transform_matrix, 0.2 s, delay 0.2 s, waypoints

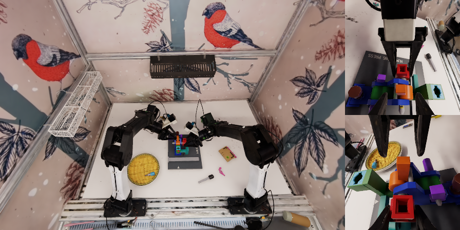R 314 -11 98, -16 87 -47, 93 -2 -36, 30. L 334 55 149, -18 -85 -49, -94 0 33, 37. Camera -119 63 883, 64 0 -77, -2 -100 -1
right matrix: 0.326 0.931 -0.165 0.314 0.494 -0.019 0.869 -0.011 0.806 -0.365 -0.466 0.098; gripper: 0.030
left matrix: 0.285 -0.942 -0.176 0.334 -0.523 0.001 -0.852 0.055 0.803 0.335 -0.493 0.149; gripper: 0.037

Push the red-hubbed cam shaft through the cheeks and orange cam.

right matrix: 0.325 0.932 -0.164 0.315 0.494 -0.019 0.870 -0.012 0.807 -0.363 -0.466 0.098; gripper: 0.025
left matrix: 0.293 -0.941 -0.172 0.334 -0.515 -0.004 -0.857 0.060 0.806 0.339 -0.485 0.153
